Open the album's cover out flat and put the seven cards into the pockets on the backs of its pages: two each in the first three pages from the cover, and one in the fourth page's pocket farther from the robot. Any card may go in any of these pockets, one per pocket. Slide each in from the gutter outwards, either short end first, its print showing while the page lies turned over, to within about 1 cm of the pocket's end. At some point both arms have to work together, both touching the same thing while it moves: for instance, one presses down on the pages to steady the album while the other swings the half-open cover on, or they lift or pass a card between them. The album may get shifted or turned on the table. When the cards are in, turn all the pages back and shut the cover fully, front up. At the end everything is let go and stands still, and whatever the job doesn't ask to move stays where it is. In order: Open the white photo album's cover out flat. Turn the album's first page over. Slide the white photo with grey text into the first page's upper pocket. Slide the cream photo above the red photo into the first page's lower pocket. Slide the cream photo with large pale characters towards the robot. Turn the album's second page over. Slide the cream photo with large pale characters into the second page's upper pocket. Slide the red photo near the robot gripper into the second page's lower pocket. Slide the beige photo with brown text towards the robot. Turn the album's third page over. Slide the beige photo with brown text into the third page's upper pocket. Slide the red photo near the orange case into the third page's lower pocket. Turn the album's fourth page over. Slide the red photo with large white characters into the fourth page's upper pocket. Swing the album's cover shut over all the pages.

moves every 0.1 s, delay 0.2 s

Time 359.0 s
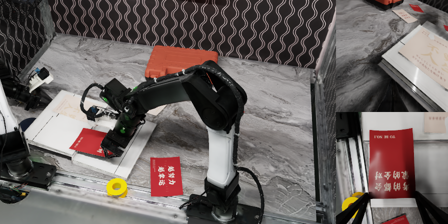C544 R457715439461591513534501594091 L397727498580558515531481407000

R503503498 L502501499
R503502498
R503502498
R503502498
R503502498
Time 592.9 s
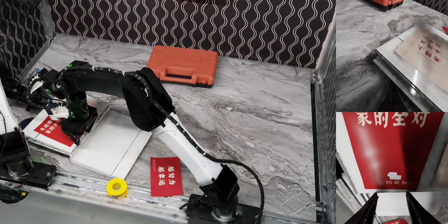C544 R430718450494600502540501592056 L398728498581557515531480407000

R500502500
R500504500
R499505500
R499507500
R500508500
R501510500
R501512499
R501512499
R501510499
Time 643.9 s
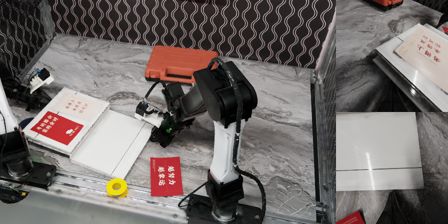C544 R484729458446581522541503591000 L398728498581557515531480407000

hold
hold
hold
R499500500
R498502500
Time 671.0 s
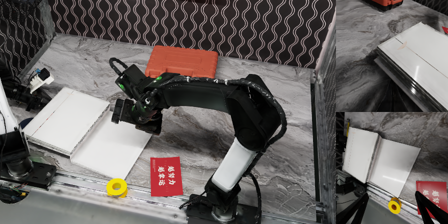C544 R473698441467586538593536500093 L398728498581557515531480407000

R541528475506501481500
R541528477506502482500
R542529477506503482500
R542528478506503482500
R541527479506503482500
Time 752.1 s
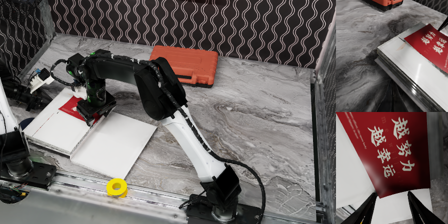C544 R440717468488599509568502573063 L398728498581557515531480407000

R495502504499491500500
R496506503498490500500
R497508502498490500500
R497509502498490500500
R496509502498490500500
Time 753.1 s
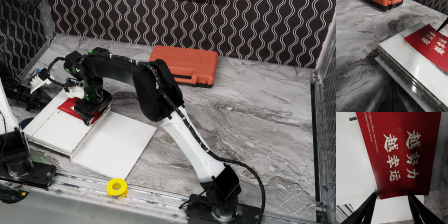C544 R436716470486599509553500585063 L398728498581557515531480407000

R496510502496490499500
R496511502496490499500
R500511500496492499500
R502511498496494499500
R503513498496496499500
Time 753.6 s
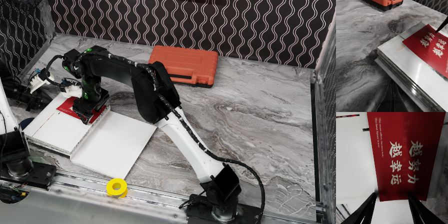C544 R434716472484598508544500590063 L398728498581557515531481407000

R503513498496498499500
R503513498496498499500
R504513497496498498500
R504513497495499498500
R504513497495499498500
R500500500500500500500
R500500500
hold
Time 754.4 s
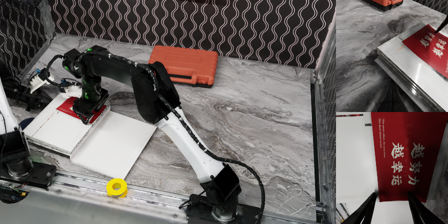C544 R434716472483598507542500591063 L398728498581557515531481407000

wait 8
R502501499
R502498499498500499500
R503495499497499499500
R505494497496499499500
R507494496496499499500
R507496496497499499500
R507498496497500499500
R507498496497500499500
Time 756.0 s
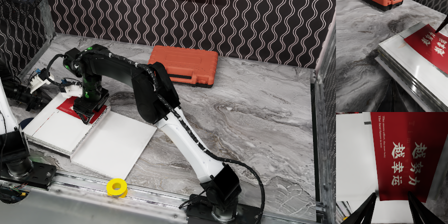C544 R434716472483599505541502591063 L398728498581557515531481407000

R507498496
R507498496
R507498496
R507498496
R507498496
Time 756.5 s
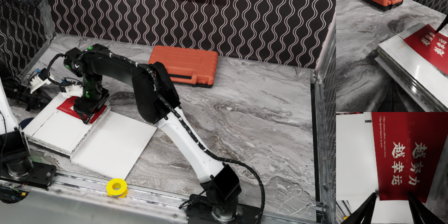C544 R434716472483598504541503591063 L398728498581557515531481407000

R507498496
R506498496
R505498497
R504498497
R503498498
R502498498
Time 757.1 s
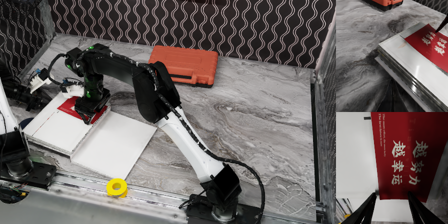C544 R436716471484599502541504591063 L398728498581557515531481407000

R501498499
hold
R499498501
R498498501
R498498501
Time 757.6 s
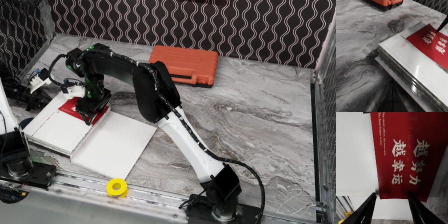C544 R437716470485599501541505591063 L398728498581557515531481407000

R498498501
R498498502
R498498501
R498498501
R498498501
R498498501
R498498501
R498498502
R499499502
R499500502
R498500502
R498501501
R498501502
R497502503
R496502503
R495502504
R494503505
R493505506
R493511505
R494516504
R495519504
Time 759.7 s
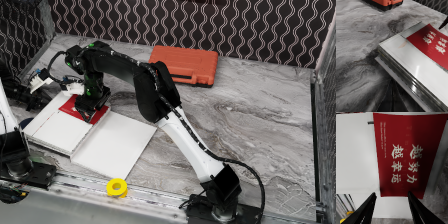C544 R436714471483599503541504591063 L398728498581557515531481407000

R494517505
R494516505
R494515505
R495516505
R495517504
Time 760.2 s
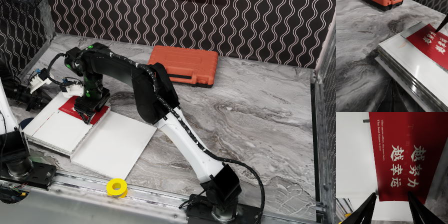C544 R435716472484599502541505591063 L398728498581557515531481407000

R495517504
R495519504
R496521504
R496522503
R500500500500500500500
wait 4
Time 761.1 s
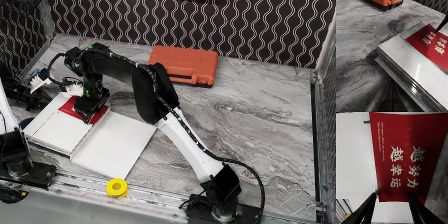C544 R435716472484599502541505591063 L398728498581557515531481407000

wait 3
R499498501
R499495501
R499491501
R498490502
R500495500503500507500
R502500498505501513500
R502501497509501520500
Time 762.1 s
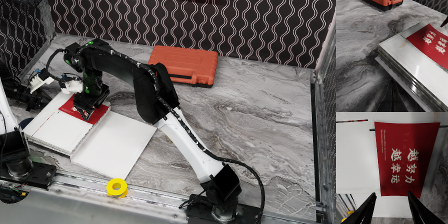C544 R435712472483598503541504591063 L398728498581557515531481407000

R489485508515501530500
R481487514515501529500
R475489519514501526500
R474490519512500521500
R479490515509500515500
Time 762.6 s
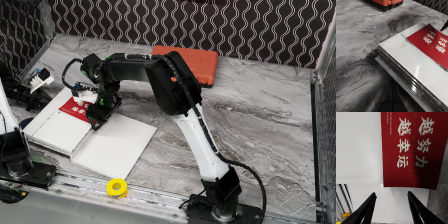C544 R442717466468594508542507591063 L398728498581557515531481407000

R484489512506500511500
R488490509504500508500
R491491507503500506500
R493492505503500505500
R494493504502500504500
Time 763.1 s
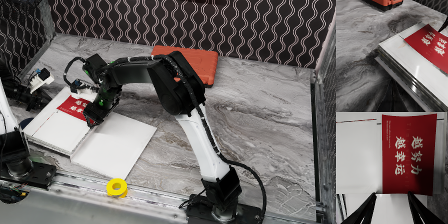C544 R438716468459590513541505591063 L398728498581557515531481407000

R496494503502500503500
R498495502
R500496501
R500498500
hold
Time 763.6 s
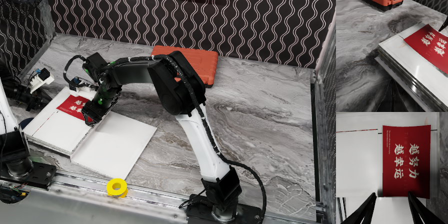C544 R436714470456588515541505591063 L398728498581557515531481407000

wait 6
R501504499
R502506499
R502507499
R502507499
R500506500
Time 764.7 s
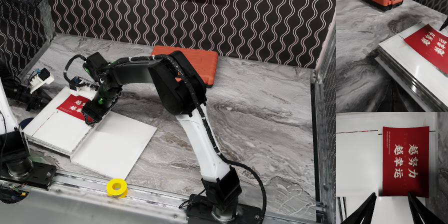C544 R437715469456589515541505591063 L398728498581557515531481407000

R500506501
R500506500
R500506500
R499506500
R498506501
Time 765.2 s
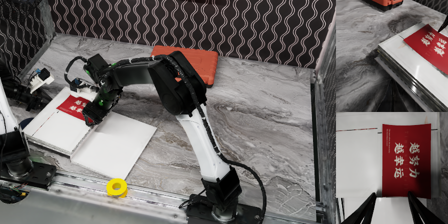C544 R436716469455588516541505591063 L398728498581557515531481407000

R497506502
R495506503
R494506504
R493506505
R493509504
R494512503498500498500
R497514502498500497500
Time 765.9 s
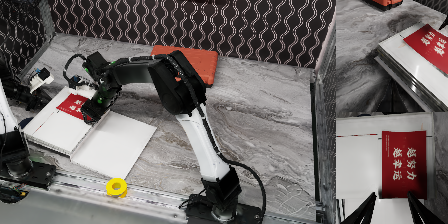C544 R435714471453587517541504591063 L398728498581557515531481407000

R498514501498500497500
R498513500498500497500
R498512501498500497500
R498512501498500498500
R498513500498500498500
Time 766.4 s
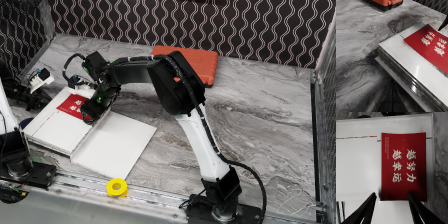C544 R434714471454587517541505591063 L398728498581557515531481407000

R499512499
R499507500
R500506499
R501506498
R502506498
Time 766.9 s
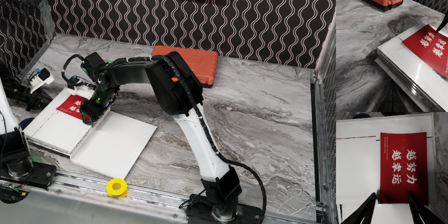C544 R434716472454587516541505591063 L398728498581557515531481407000

R502506498
R502505498
R502505498
R502505498
R502505498
R501505498
R501502498
R501500498
R501496498
R502492498499500498500
R505492496497503492500
R509492493494506486500
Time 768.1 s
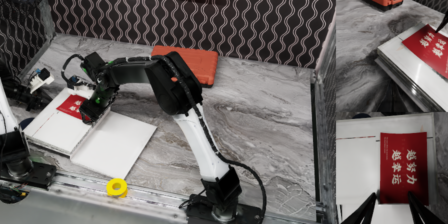C544 R434716472455588516541505591063 L398728498581557515531481407000

R512493492493508481500
R515494490492509478500
R516494491494508483500
R519495491494508482500
R521496491493509481500
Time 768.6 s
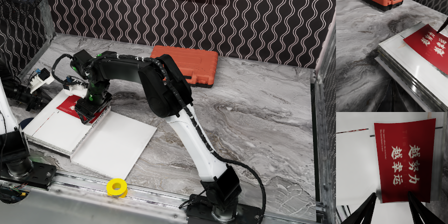C544 R433716471473596511549504587063 L398728498581557515531481407000

R516495494495508484500
R515498494495507485500
R516500493494507486500
R514500495495506488500
R514499494496504491500
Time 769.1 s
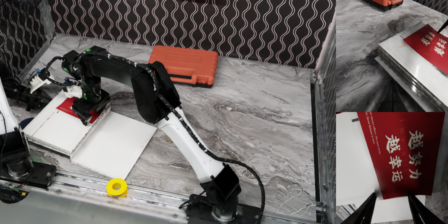C544 R435716470489599505556502583063 L398728498581557515531481407000

R514499494497503493500
R513499495498501494500
R510499497499500495500
R509498497500500496500
R506498498
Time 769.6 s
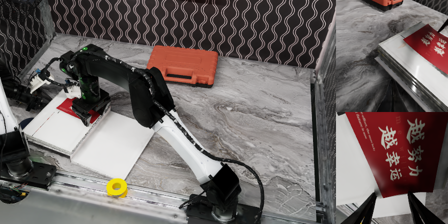C544 R437717469494600503559501581063 L398728498581557515531481407000

R505498499
R504498499
R503498499
R502498499500500500495
R502498499499500500495
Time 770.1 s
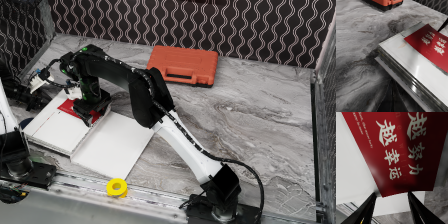C544 R438717469497600503559500581063 L398728498581557515531481407000

R501497499499500500495
R500497499499500501495
R499497500500500501495
R498497501
R497497502
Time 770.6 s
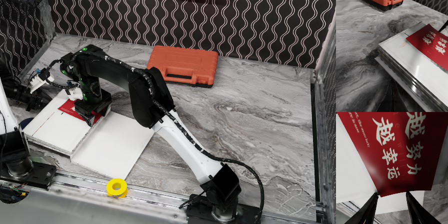C544 R439717468499600503559499581054 L398728498581557515531481407000

R497497502
R497497502
R497498502
R497498501
R497498501
R497498501
R497498502
R497498502
R497498501
R497498501
R498498501
R499498501
R499498501
R499498500
R499498500
R499498500
R499498501
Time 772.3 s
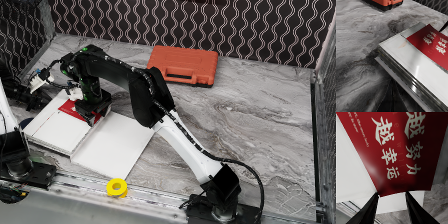C544 R439717468499600502559499581054 L398728498581557515531481407000

hold
hold
R499498500
R499498500
R499498501
R499498501
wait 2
R503501500
R503501500
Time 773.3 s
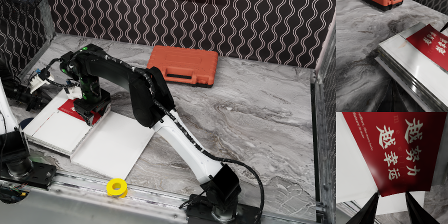C544 R438716469496600503559500581054 L398728498581557515531481407000

R503501500
R504501500
R505501499
R505502498500500498500
R504501499
R503501499
R504502499
R504504499
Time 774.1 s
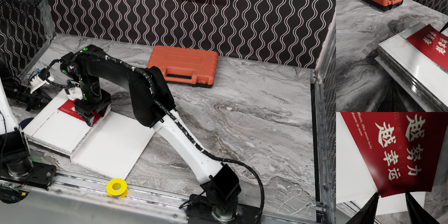C544 R438717468497600502559500581054 L398728498581557515531481407000

R504505499
R504506499
R504507499
R504507499
R504506499
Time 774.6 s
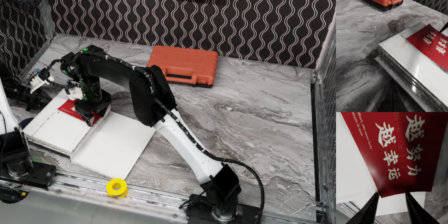C544 R438717468496600503559500581054 L398728498581557515531481407000

R504507499
R504507499
R504506499
R504506499
R504506499
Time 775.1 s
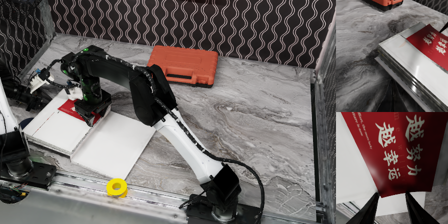C544 R439717468495600503559500581054 L398728498581557515531481407000

R504506499
R503504499
R503502499
R503500499
R503498500
R501496500
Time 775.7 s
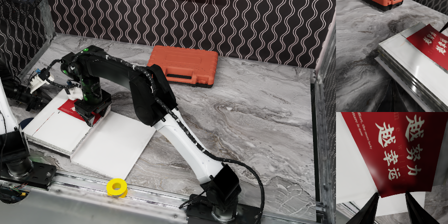C544 R439717468496600504559499581054 L398728498581557515531480407000

R499496501
R500498499500505499500
R502501498499509499500
R502503498499513499500
R502503497499514499500
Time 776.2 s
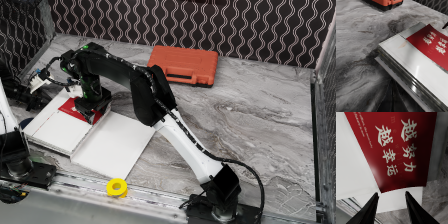C544 R439715469497600504561498579054 L398728498581557515531480407000

R501504498499511499500
R500504498500507500500
R499503499500504501500
R498503499
R494496502502501503500
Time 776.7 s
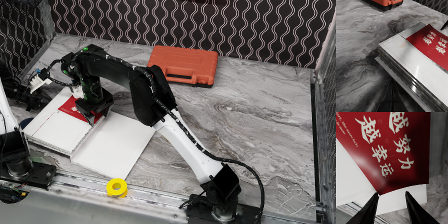C544 R441718467501600502570498572054 L398728498581557515531480407000

R493493503502501504500
R493493503503501504500
R493494503503501504500
R493494503503501504500
R492491504503501505500
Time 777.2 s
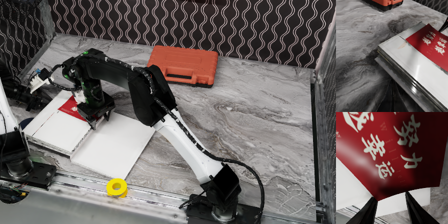C544 R442721467503600501570497571054 L398728498581557515531480407000

R491489505503501505500
R491488505503501505500
R490487505504501505500
R490487505504501505500
R491487505504501505500
R491487505504501505500
R491487505503500505500
R492488504503500504500
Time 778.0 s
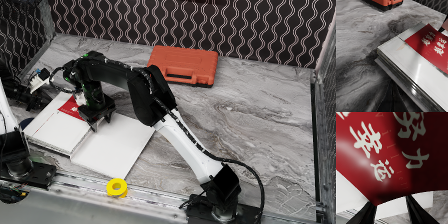C544 R443722467503600501570497571054 L398728498581557515531481407000

R493490503502500504500
R495493502501500503500
R496496500
R497499499
R498501499
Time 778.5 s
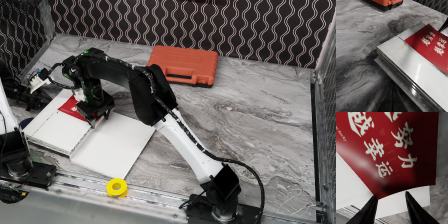C544 R441719468500600503571497571054 L398728498581557515531481407000

R498501499
hold
hold
R499502499
R499502499
R499503499
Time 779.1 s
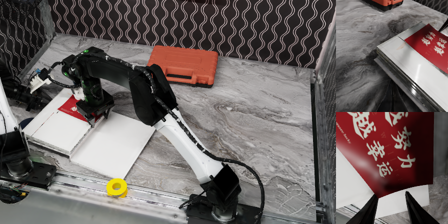C544 R441718468500600504571498571054 L398728498581557515531481407000

R499502499
R499502499
R499502499
R499502499
R499502500
R500502500
R500502499
R500503500
R500503500
R501501499
R501499499
R501497499
R501494499
R501493499
R503494498500501498500
R507498496498503496500
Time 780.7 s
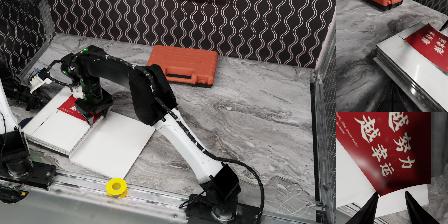C544 R438715469495600506571499571054 L398728498581557514531480407000

R509501496497505495500
R510504496497506494500
R512511495496506493500
R514518493495505491500
R515520493495503491500
